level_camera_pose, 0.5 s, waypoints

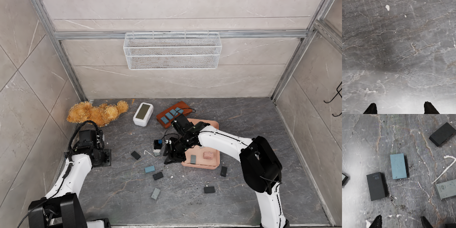R -25 802 427, -61 79 -11, -14 3 99, 37. L -302 797 421, -4 91 42, 100 -1 10, 44. Camera 885, 0 76 65, 100 1 0
R494701357439579489486503599037 L424699355496591542600499510044

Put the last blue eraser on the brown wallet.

R481705355427566484480501598037 L424699355496591542600500510044
